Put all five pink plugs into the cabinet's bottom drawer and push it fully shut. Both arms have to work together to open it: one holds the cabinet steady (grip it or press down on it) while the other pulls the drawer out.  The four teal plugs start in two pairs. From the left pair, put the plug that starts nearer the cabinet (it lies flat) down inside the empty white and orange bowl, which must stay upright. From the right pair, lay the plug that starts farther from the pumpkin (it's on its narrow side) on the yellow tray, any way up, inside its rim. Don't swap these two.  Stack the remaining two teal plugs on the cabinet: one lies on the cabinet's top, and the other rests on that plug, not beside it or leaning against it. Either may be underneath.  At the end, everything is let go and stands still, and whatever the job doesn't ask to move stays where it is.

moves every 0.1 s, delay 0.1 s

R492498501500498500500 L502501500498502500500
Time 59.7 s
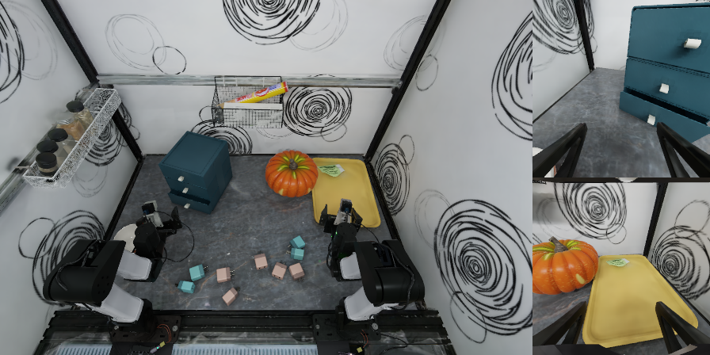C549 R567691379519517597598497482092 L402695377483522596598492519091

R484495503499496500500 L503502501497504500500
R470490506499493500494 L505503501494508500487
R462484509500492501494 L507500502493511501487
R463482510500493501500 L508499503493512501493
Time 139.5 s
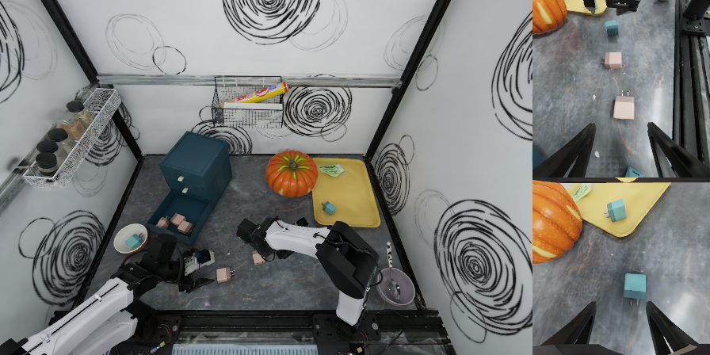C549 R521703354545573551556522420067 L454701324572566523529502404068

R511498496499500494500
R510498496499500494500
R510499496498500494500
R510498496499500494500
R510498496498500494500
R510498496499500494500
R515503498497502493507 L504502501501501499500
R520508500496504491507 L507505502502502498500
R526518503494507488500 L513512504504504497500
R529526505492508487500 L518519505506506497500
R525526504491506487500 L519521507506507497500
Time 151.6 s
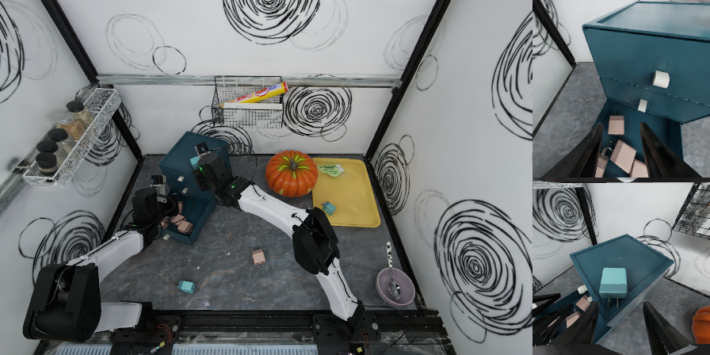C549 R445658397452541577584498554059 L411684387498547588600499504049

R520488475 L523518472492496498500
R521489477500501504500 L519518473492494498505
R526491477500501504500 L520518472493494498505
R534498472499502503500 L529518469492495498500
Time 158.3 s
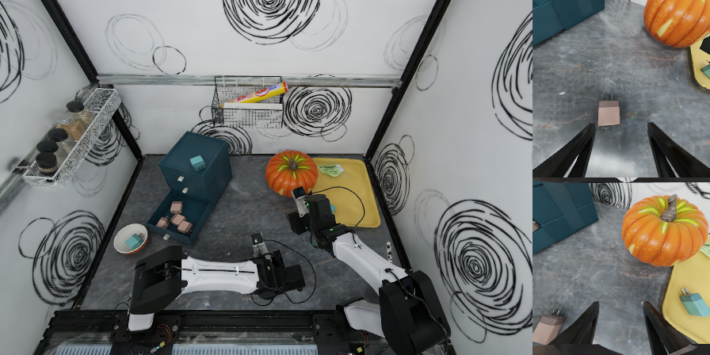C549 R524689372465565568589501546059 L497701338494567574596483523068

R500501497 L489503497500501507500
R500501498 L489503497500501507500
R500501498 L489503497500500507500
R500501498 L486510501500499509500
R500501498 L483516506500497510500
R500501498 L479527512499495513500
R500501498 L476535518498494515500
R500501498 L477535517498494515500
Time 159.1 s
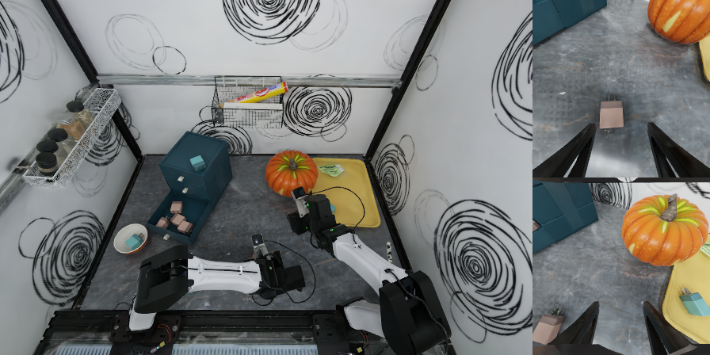C549 R524689371465565568589501546059 L495706339490568573596488525068

L481530512498496514500
L488520504499498511500
L491514500499499509500
L490507500499500508500
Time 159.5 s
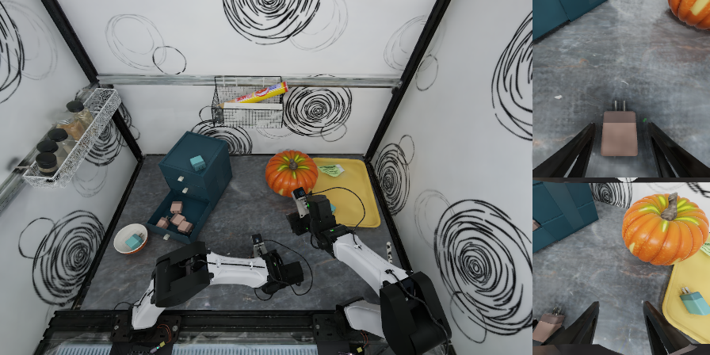C549 R524690371465565567589501546059 L492715343481568571595496530068

L489504499500500507500
L488503499500500507460
L488503499500500507460
L488503499500500507460
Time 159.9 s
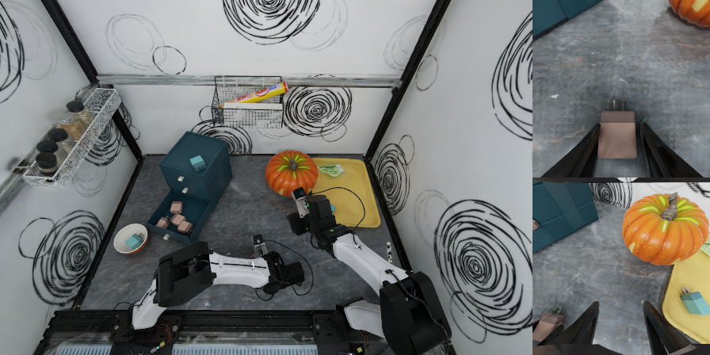C549 R524690371465565567589501546059 L493716343481568571595496530045

L487503499499500507460
L487495499500500505460
L487486499501500503460
L482472501502501500490
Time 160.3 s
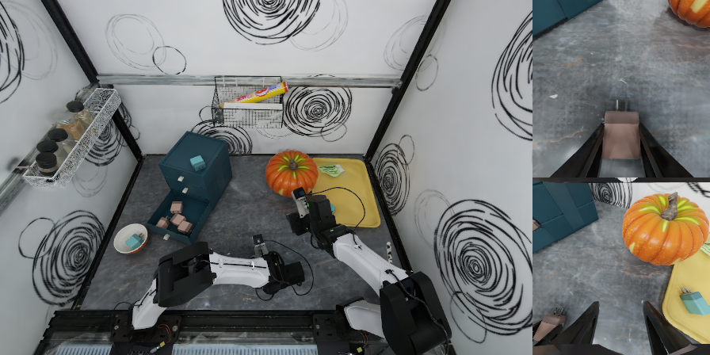C549 R524690371465565567589501546059 L493716343481568571595496530040

L478459504503503497490
L477452506504504496490
R495500497501498500500 L472458513505507499490
R490501493501497500500 L464470517504511503490
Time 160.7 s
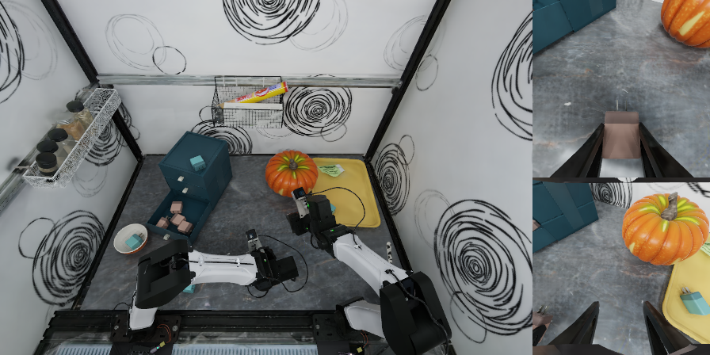C549 R524690371465565567589501546059 L490706344488567573595487527040

R488500492502496500500 L461482517504511507490
R477499487503493501500 L463485518504513508490
R470498484504491502500 L469485518504514507490
R467497483505491503500 L472488516503514507490
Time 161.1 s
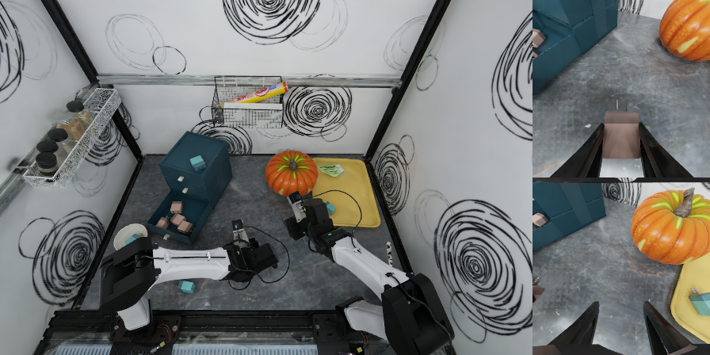C549 R519691366460565564586501552059 L478700350492564576598489519041

R466495483506491503500 L474488516503514507490
R466493484507492504500 L476489515503515506490
R463493483507491504500 L475491514503516506490
R474492491506495504500 L483492510502513505490
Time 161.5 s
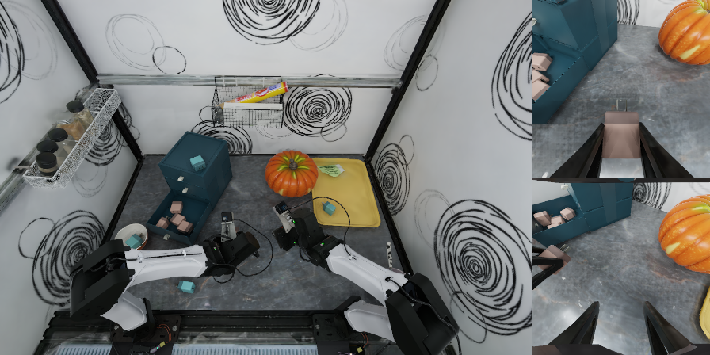C549 R507693358450563559577501564059 L468697356497561579599494509041

R474492491506495504500 L484492511502513504490
R471493490506495505500 L482493511502514504490
R464496484506492505500 L472494513502515505490
R472497489504494504500 L481494509502513504490
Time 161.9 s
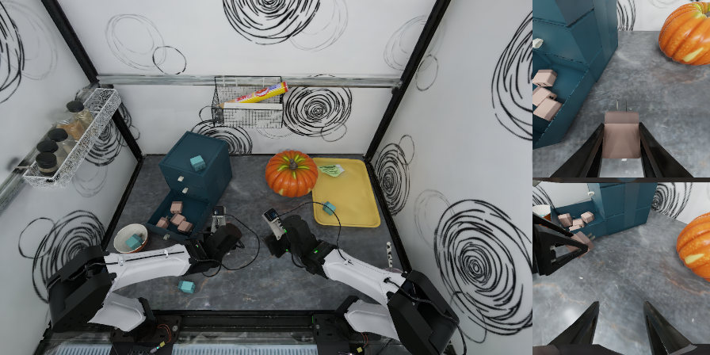C549 R498692352442560556570501571059 L460695361502559580600497500041

R472498490504495504500 L484491510503515503490
R469497489504494504500 L483492511504516503490
R462498483505492505500 L473492514504517504490
R471497489504494504500 L482492510504515503490
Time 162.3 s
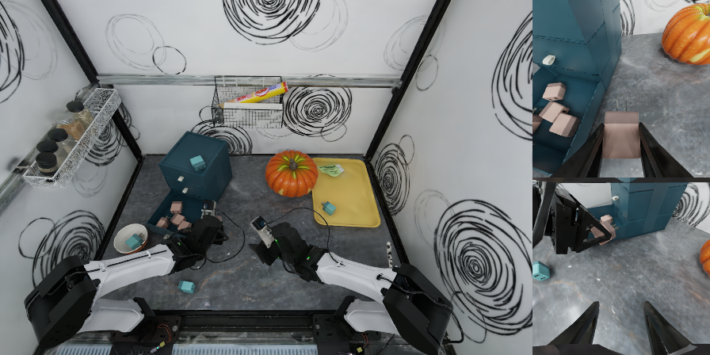C549 R488692345435557550562501579059 L451693366507558581600501491041

R471495490504495505500 L488491509504517503490
R468494489504494506500 L489492509504518502490
R460495483504492506500 L481492511504518502490
R468493489504494506500 L488493507504515501490
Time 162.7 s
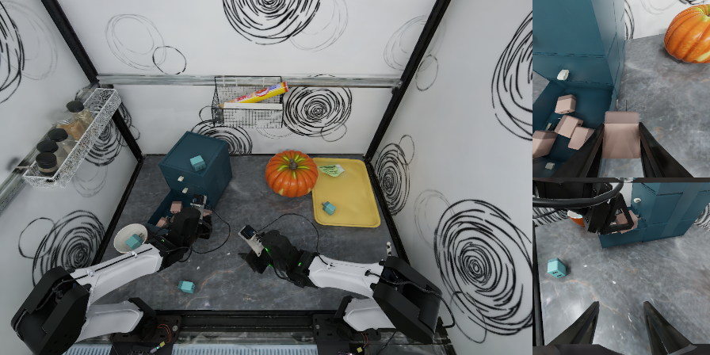C549 R480694338429556544553501585059 L442691371512556582598504483041

R466488491505494507500 L494492505505516501490
R461484491505494509500 L496493505505516501490
R453484485505491509500 L490492507505516501490
R463485489505493508500 L493492505505513500490
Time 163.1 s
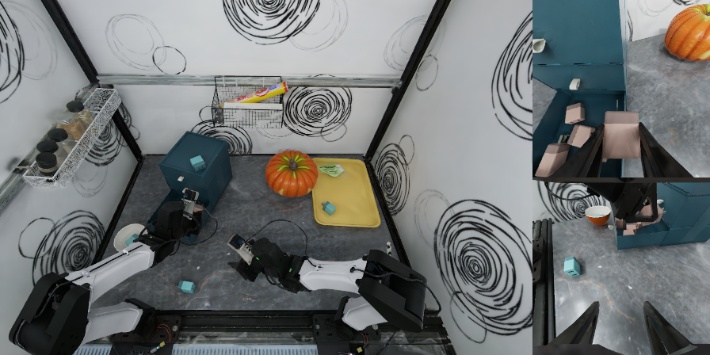C549 R471696332424554537544501590059 L435690375518555582596507475041

R463485490505493508500 L497494504504514500490
R461485487504492509500 L499494505504514500490
R453487481504490509500 L494495507504514500490
R462487486504492508500 L499495506503512500490
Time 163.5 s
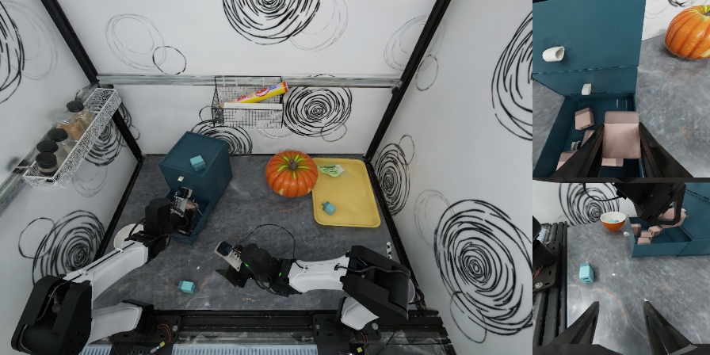C549 R461696327420551531536501593059 L429689377523554581594508468041

R462487485504491508500 L501494507503512499490
R460487484504490508500 L503492510504512499490
R456489480503489508500 L499493511504511499490
R463490483503490507500 L501494508504510499490
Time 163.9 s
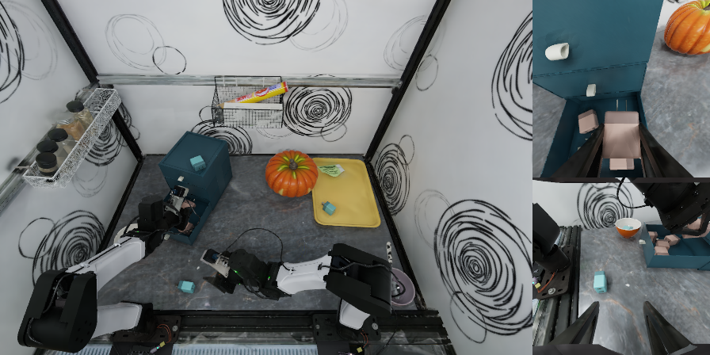C549 R451696321415547524527501596059 L426691379527554580592509463041

R469493486502492506500 L504494506503509499490
R473495489502493506500 L507493506503509499490
R473498489502494505500 L506494506503507498490
R476499490502494504500 L505495505502506498490
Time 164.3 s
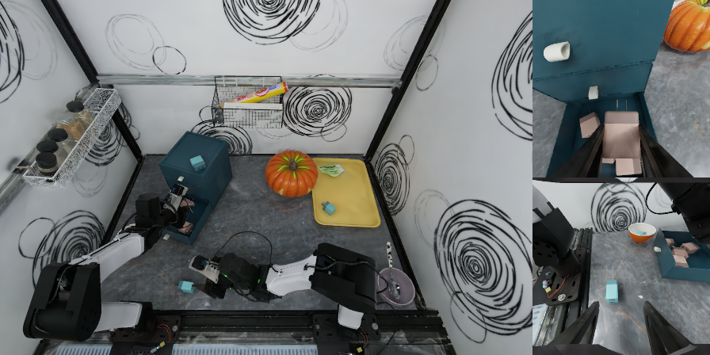C549 R444696316412545517519501598059 L425691381530554578591509459041

R478497492502495504500 L505496503502506498490
R481495495502496504500 L505494503502505498490
R484497497502497504500 L506495503502505498490
R487500497501498503500 L506496503502505499490
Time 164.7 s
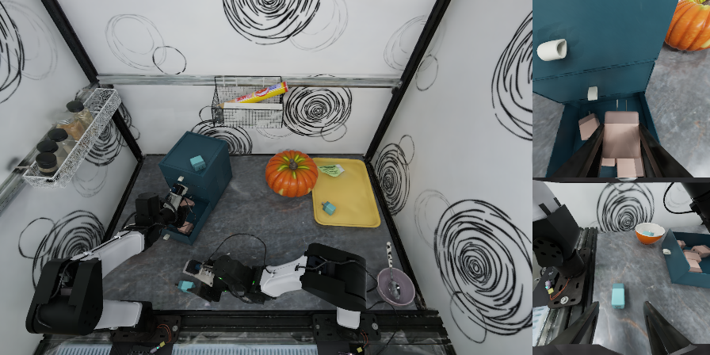C549 R440698314412545513515501599059 L424692382531555577590508457041

R489503498 L506498504501505499490
R489503498501499502500 L506498504501505498490
R489501499 L506496504501504498490
R489499499 L505496502502504498490
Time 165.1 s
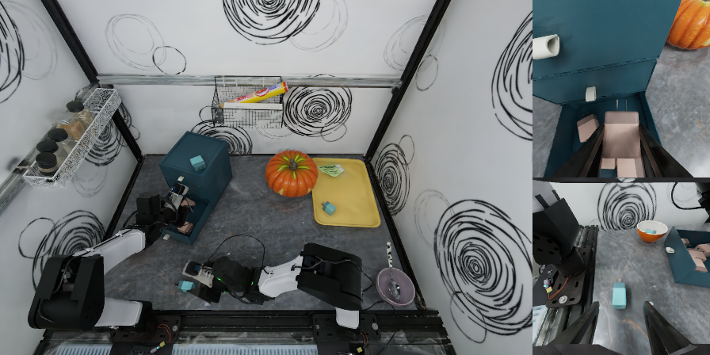C549 R440700314412546512514501599059 L425694383532556576590508456041

R489496499501499503500 L505494501502504498490
R489495500501499503500 L505494501502504498490
R489495500501499503500 L505494501502504498490
R490495500501499503500 L505494501502504498490
